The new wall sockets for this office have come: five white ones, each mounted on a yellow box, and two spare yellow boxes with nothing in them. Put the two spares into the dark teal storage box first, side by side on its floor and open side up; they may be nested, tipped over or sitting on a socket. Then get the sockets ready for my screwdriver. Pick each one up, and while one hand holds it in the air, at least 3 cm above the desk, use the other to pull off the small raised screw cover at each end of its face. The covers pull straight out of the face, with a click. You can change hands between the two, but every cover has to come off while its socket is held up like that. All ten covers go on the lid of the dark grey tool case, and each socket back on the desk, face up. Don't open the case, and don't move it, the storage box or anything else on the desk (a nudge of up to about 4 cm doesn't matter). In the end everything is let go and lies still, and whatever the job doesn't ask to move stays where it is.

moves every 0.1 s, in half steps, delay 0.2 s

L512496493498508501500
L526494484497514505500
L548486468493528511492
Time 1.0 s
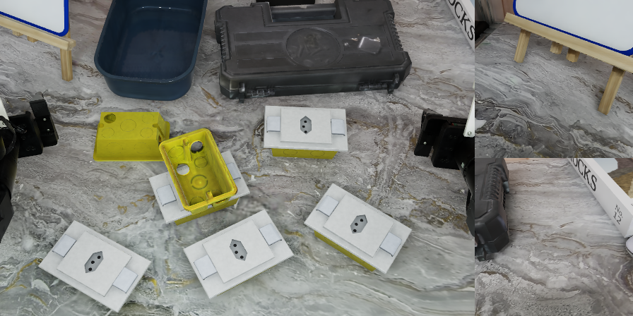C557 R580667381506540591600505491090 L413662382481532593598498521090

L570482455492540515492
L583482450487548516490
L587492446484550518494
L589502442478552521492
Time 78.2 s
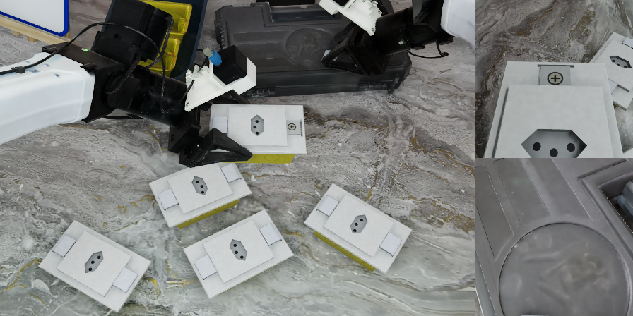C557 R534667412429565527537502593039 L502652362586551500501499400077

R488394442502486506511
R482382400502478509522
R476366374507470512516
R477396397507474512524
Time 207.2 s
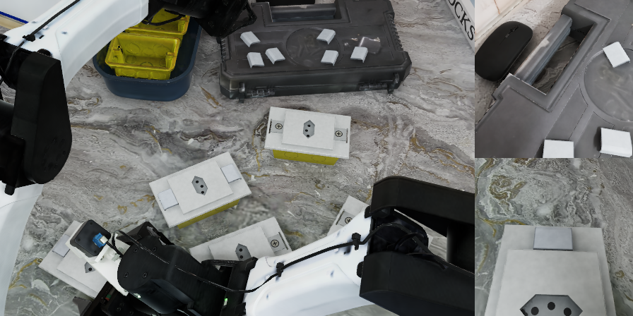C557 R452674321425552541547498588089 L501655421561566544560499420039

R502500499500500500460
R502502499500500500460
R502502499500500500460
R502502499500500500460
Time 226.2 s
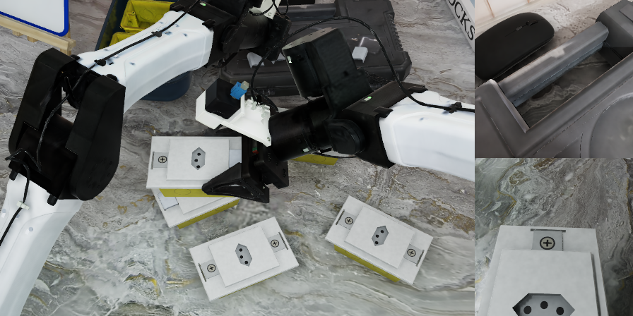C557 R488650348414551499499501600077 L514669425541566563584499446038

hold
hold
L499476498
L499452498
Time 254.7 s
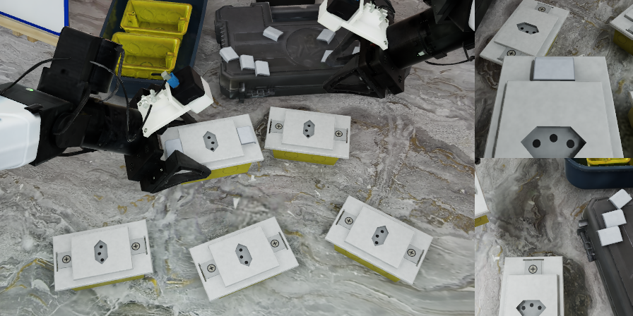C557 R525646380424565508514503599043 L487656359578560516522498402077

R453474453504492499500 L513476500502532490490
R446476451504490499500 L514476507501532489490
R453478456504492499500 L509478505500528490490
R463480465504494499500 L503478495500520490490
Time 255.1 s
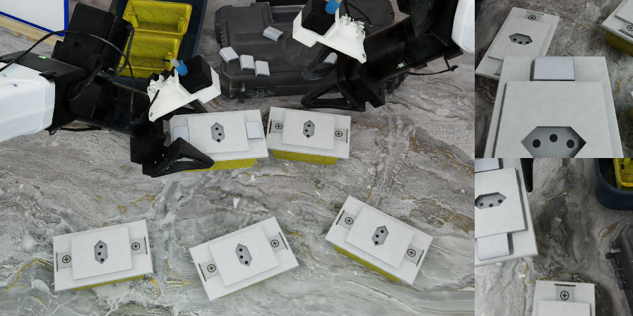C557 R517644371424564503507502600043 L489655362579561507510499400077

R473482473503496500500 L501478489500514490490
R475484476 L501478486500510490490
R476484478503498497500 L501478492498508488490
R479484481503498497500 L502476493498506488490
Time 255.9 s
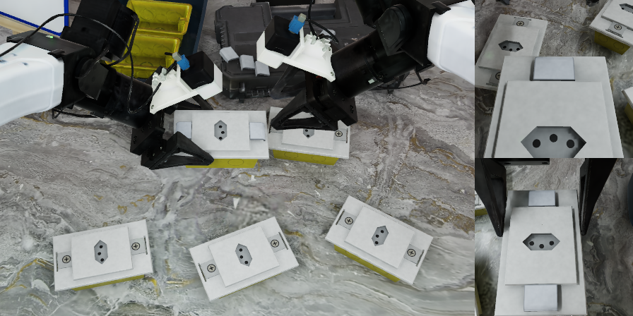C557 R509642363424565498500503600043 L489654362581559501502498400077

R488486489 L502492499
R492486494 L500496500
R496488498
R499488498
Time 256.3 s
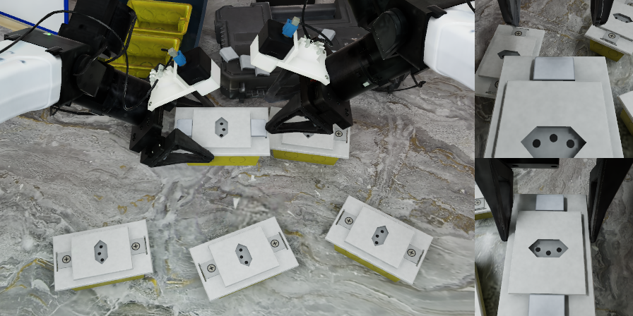C557 R507642361424565497499503600043 L489653362582557499500498400077

R499488498
R499488498
R497492500
hold
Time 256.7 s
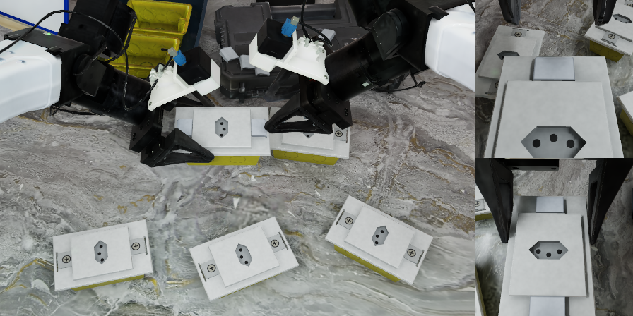C557 R507640361424565499500501600043 L490653362582557499500498400077

hold
hold
hold
R490512500500498503500
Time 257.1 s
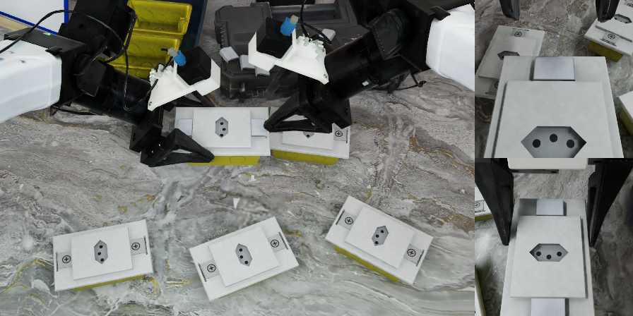C557 R507640361424565499500501600043 L490653362582557499500498400077

R482524500499498506500
R482524500
R484530500
R485526504499500506500
R487532503498500507500
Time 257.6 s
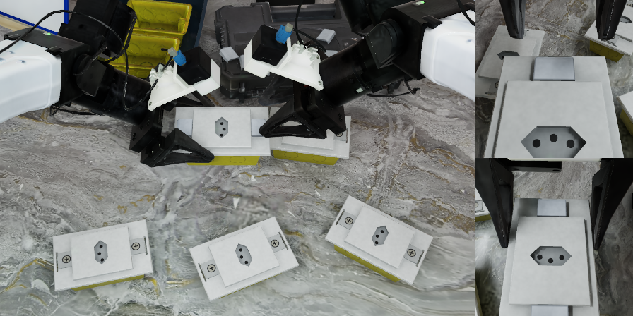C557 R505643361423564500500500600043 L490653362582557499500498400077

R487530500497498505500
R487522503497498505500
R488520502
R492528499495498504500
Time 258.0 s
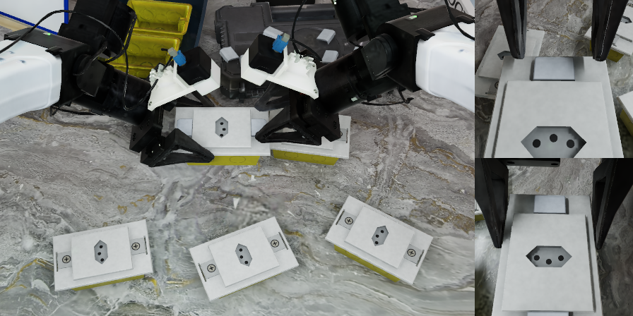C557 R504645361422563501500499600043 L489653362582557499500498400077

R493534498494498502500
R493532498494498502500
R493524498494498502500
R493522498494498502500
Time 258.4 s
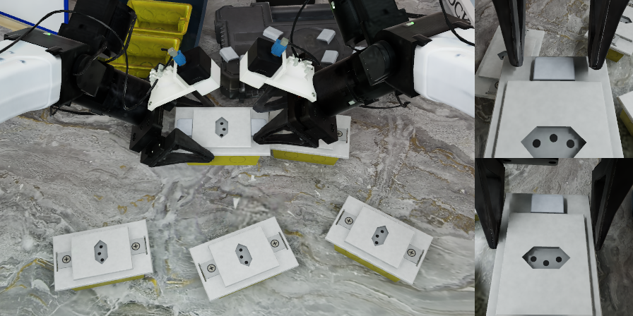C557 R504647361422563502501498600043 L489653362582557499500498400077

R493520498493498501500
R495520497493496501500
R496520498493496501500
R496520498493498501500
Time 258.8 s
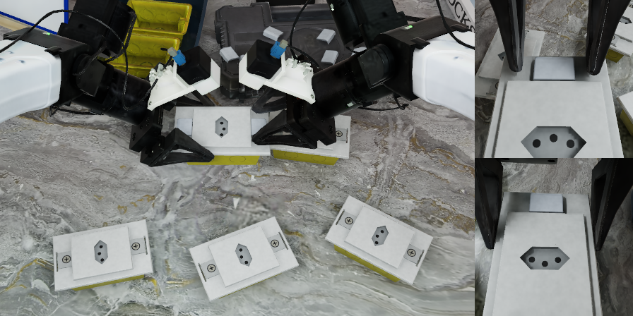C557 R503648361422562502501497600043 L489652362583557499500498400077

R496514498494498502500
R500510497
R500508497
R503508497 L503498497
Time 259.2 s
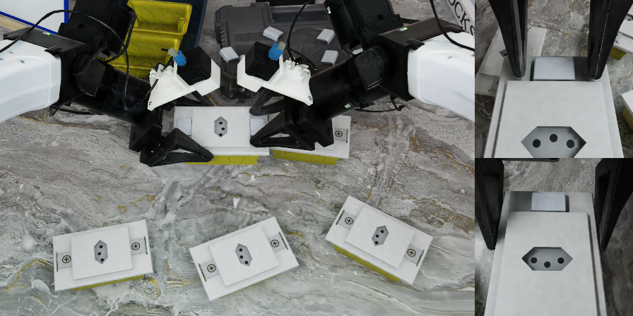C557 R502649361421561500500499600043 L489653362582558500501499400077

R503506497 L502498496
R504506499 L503498497
R504506499 L503498497
R504506499 L503498497
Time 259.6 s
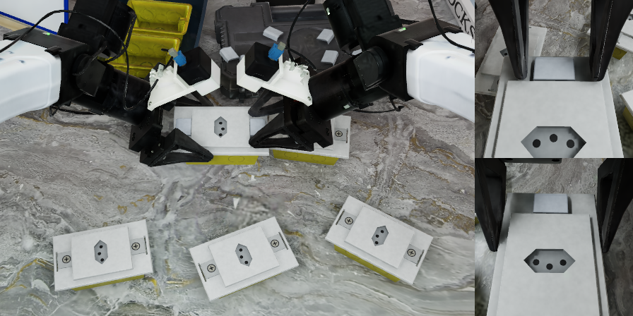C557 R502649361421561499499500600043 L489653362582558500501499400077

R504506499 L502496499
R503504500 L502496499
R503504500 L502496499
R502504499 L502496499
R502504499 L502496499
R502504499 L502496499
R503504500 L502496499
L502496499
L502496499
L502496499
L502496499
R501502502500500497460 L502496499
R501502502500500497460 L502496499
R502502499499500498475 L501498502
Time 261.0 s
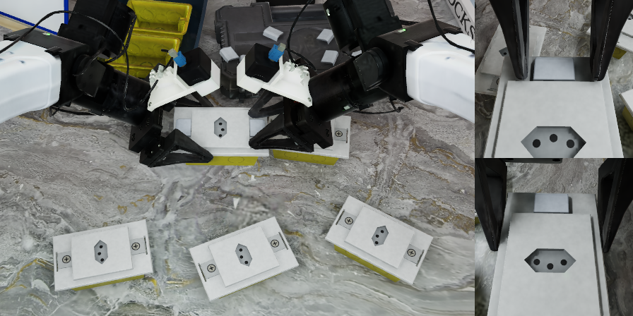C557 R502649361421561500499500600026 L489653361582557499501498400077

R502502499499500498475
R502502499499500498475
R501494502497500497490
R503486503498502494490
R503478503498502494490
R503472503499502493490
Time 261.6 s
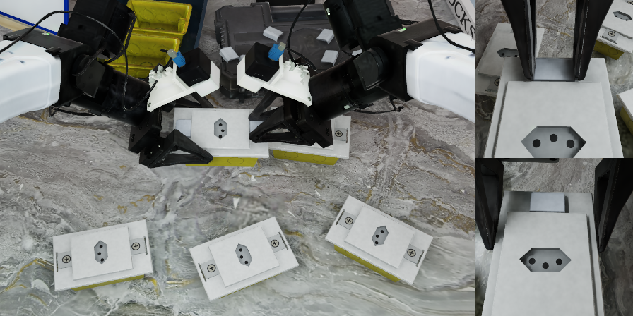C557 R502649361421562499499501600026 L489653361582557499501498400077

R501468504501502494490
R498464504502502493490 L497504503
R498462504503502495490 L496508501501498507490
R497456505503502497490 L494510502499496508490
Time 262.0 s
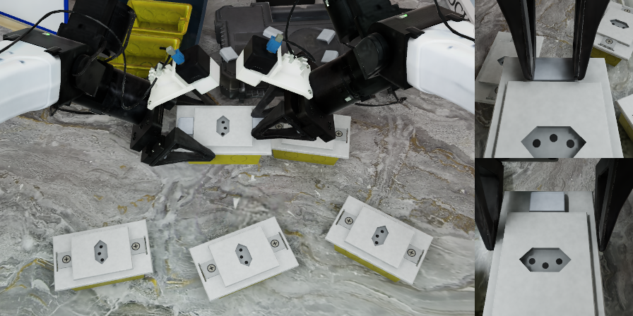C557 R503647361424565498501504600026 L490651361584554499499499400077

R497452505504502499490 L493512504499496508490
R497448505504504499490 L493514504499496508490
R495452507 L493518504498496510490
R495454507505502503490 L491520502498496510490
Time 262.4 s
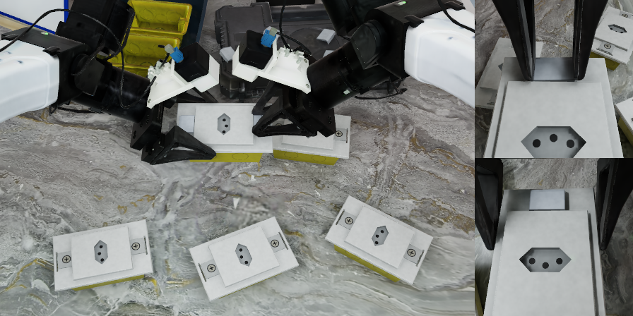C557 R503646361428569497501505600026 L490650361585553499499500400077

R494458508506502508490 L490522503496496511490
R494458508508500509490 L491520502496496511490
R492456506508500509490 L491520502498496510490
R491456505508500509490 L491520502496496508490
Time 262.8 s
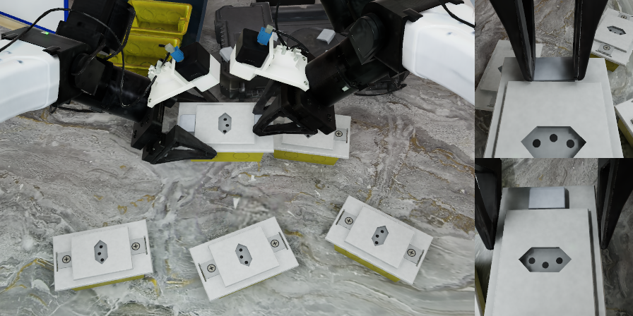C557 R504645361429571497502506600026 L491650361585553499499500400077

R491458505508500509490 L491520502498496507490
R491460505508500509490 L493518504498496507490
R491464505508500509490 L491518502498496507490
R493478501505498509490 L508498494498504494490
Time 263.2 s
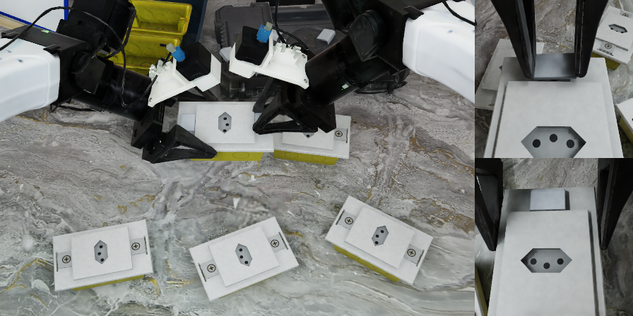C557 R503643361429571498502506600026 L488653362581559502502500400077

R496492501502498506490 L515488490497508487490
R497500503 L518486490499508486490
R497504503 L518484490499508486490
R498506501 L518482490499508486490
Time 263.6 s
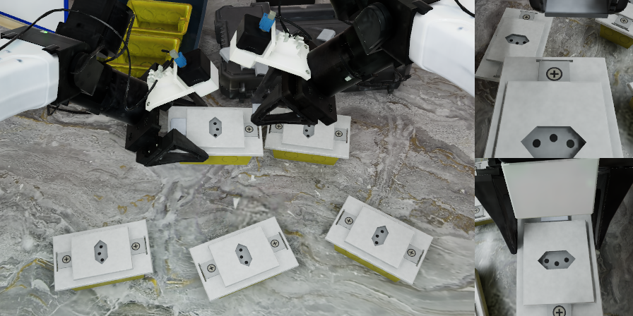C557 R503640361427568498502504600026 L487655363578562503504499400077

R500506503 L515482493500506487490
R500508500 L512486495500504490490
R502508499 L507490496501502494490
R502508499 L503494497
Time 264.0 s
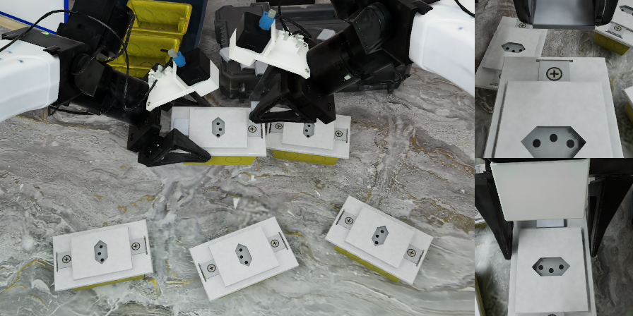C557 R502639361426567499501503600026 L489653362581558501502499400077

R502508499
R502508499
R502508499
R502508499
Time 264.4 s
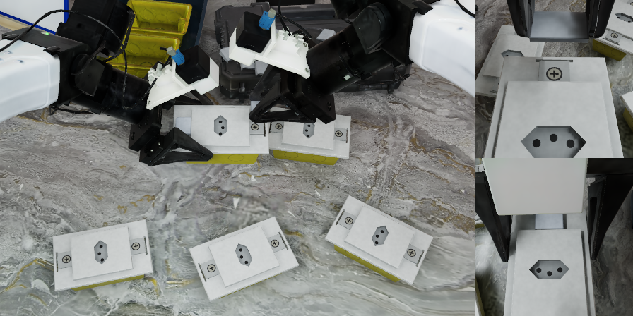C557 R502639361426567499501503600026 L489653362582557500501499400077

R502506499
R502506499
R500504500
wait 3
R514506520500506500490
R525510539500510500490
R540516563500516500490
R544518578503520500490
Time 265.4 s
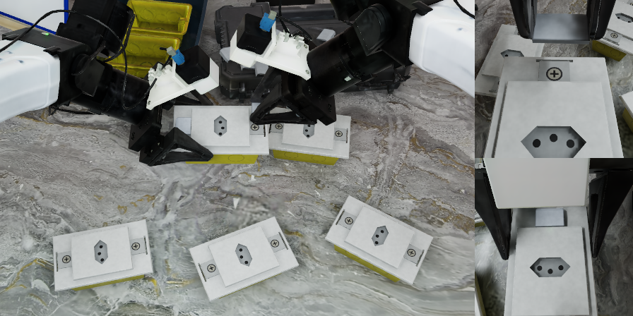C557 R504640363427568500503504600026 L489653362582557500501499400077

R543510584507520502490
R527496564508514504490
R528494568509514505490
R532496573508516504490
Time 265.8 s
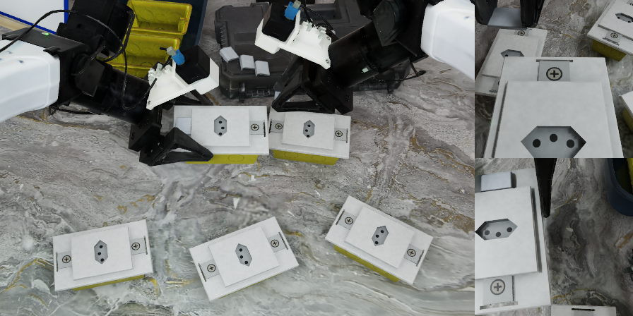C557 R512645373428569506514506599026 L489653362582557500501499400077

R540502586508520504490
R531500568507516502490
R529498567505516503490
R533498571505518503490
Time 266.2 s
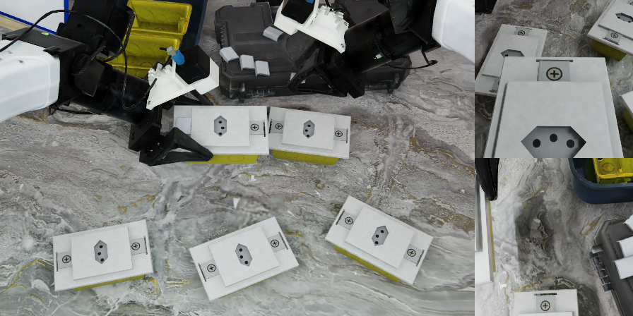C557 R518648383428568514522504597026 L489653362582557501501499400077

R542500585505520503490
R536502569504518502490
R535502567504518502490
R535502570504520502490
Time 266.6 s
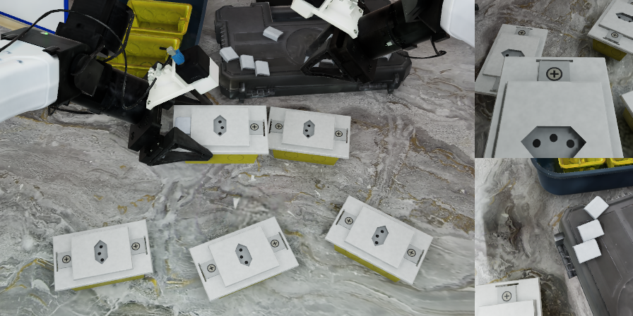C557 R524650393429567520530503595026 L489652362582557501502499400077

R543502586506522501490
R536502572504520502490
R542504572503520500490
R542506572503522500490
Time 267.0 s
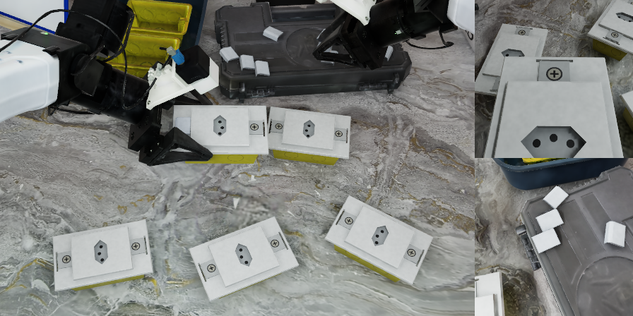C557 R529651402430566526537503593026 L489652362582557501502499400077

R546506587506524501490
R541506568504520499490
R542510569504522499490
R543512574504524499490
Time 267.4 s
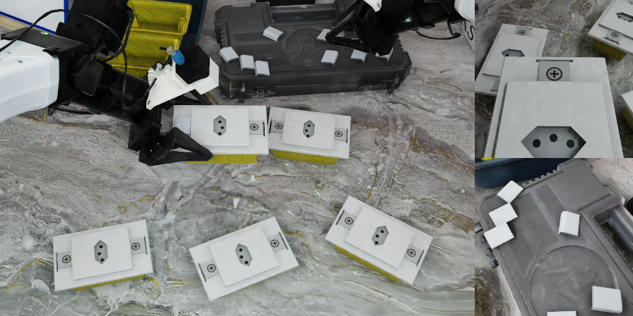C557 R535654411432565532545503589026 L489652362582557501502499400077

R544512581504526499490
R544530575504524499490
R540544563503518497490
R526550544503512497490
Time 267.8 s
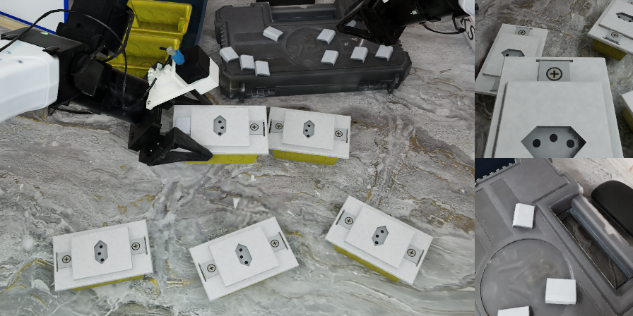C557 R540657420435565539553502585026 L489652362582557501502499400077

R517550533504510499490
R509532524506508498490
R507524518504506499490
R508516516504506499490
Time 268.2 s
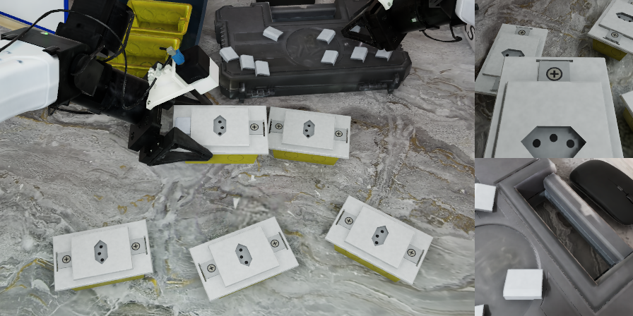C557 R543665424436565540555503583026 L489652362582557501502499400077

R509514514502506499490
R509514511500506497514
R508512509499506498514
R508512509499506498513
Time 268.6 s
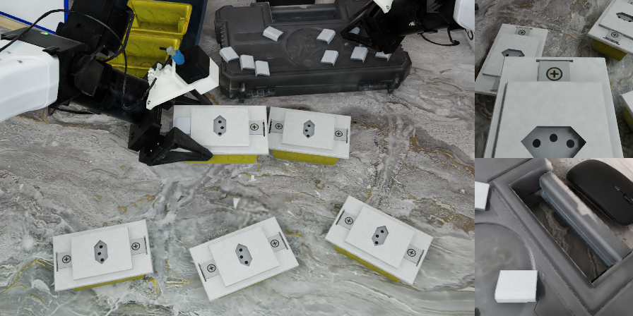C557 R543666424436565542555501583026 L489652362582557501502499400077

R508512509499506498500
R508512509
R505508506
R505480503
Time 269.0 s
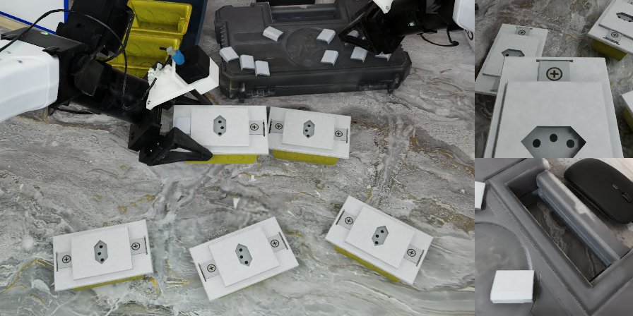C557 R543667425437565542556501583039 L489652362582557501502499400077

R501452502
R488420476503492503508
R476392452504484505508
R466392427505478506517
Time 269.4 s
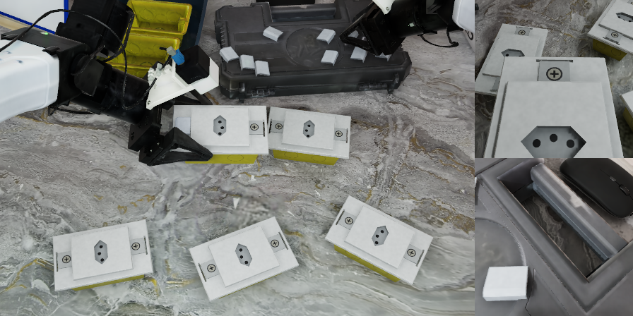C557 R544666425438566542557502582042 L489652362582557501502499400077

R454384413509472508513
R451392406512468511507
R456420425509472508500
R449434423508470509513
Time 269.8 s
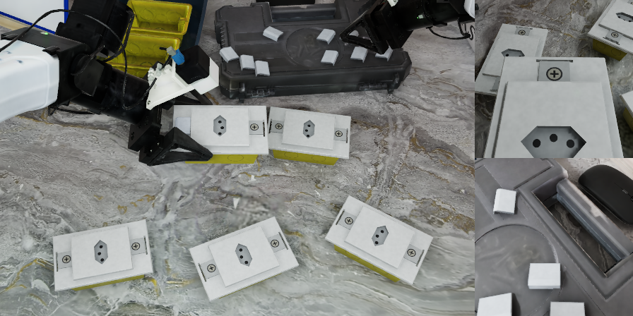C557 R542656417434565538552503585059 L489652362582557501502499400077

R447438417508468509513
R442432402506466511507
R451430422509470511500
R448428421512470511510
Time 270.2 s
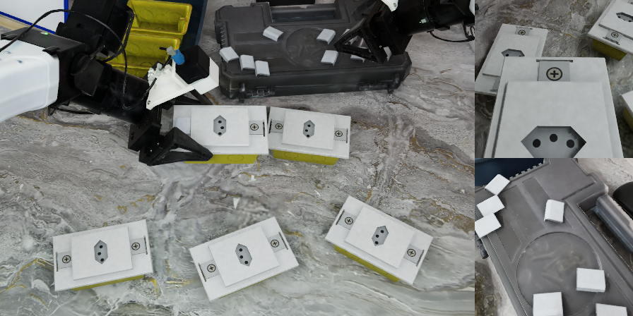C557 R537652407429564530543506590071 L489652362582557501502499400077

R445436415510470510510
R440442399507468512505
R449444420508472509500
R449444420509474511500
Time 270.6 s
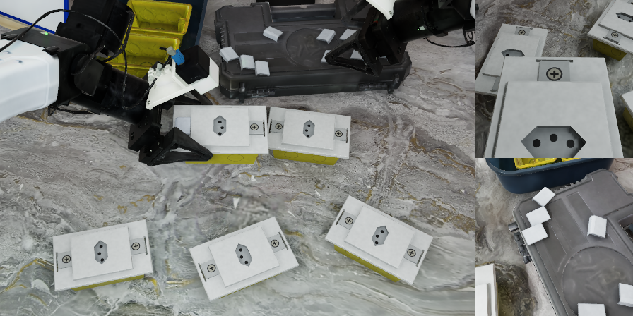C557 R531648398424561523534505594081 L489652362582557501502499400077

R448450418509474511500
R440456402507472512500
R447452424509476511500
R449454426512476511505
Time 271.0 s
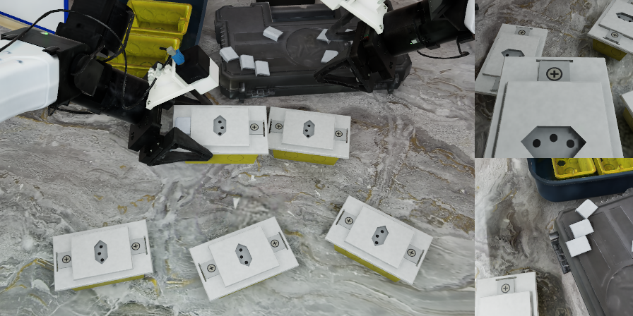C557 R525646387421560516525507597081 L489652362582557501502499400077

R447458424513476513505
R440466409510472512500
R450462427510476512500
R448460431511476514500
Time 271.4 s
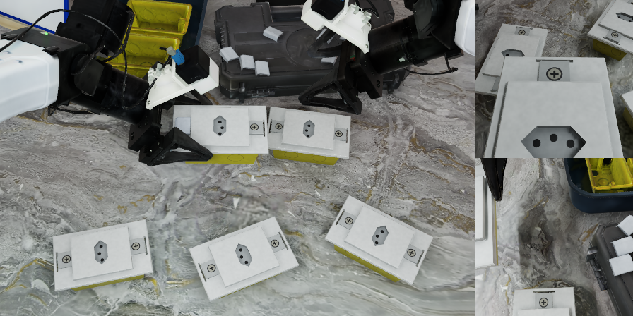C557 R518646377419558509516507598085 L489652362582557501502499400077

R449462426511476514500
R440466412511474514500
R439474426510478512500
R442480449510484512500
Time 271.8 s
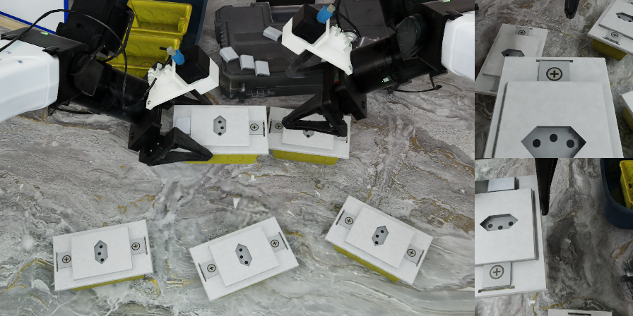C557 R511646368417556502506506600085 L489652362582557501502499400077

R449492472509492511500
R452498483506494508500
R464492488506496508500
R468494493505498506500
